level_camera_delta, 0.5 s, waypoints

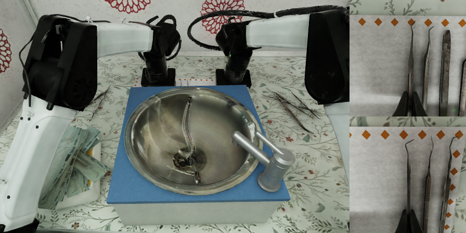R 171 468 553, 2 97 23, 100 -1 -6, 3. L -55 467 569, 2 95 30, 100 0 -6, 5. Camera 486, -1 72 70, 100 2 0

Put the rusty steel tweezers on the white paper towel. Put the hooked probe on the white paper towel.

R500500500500500500515 L500500500500500500515
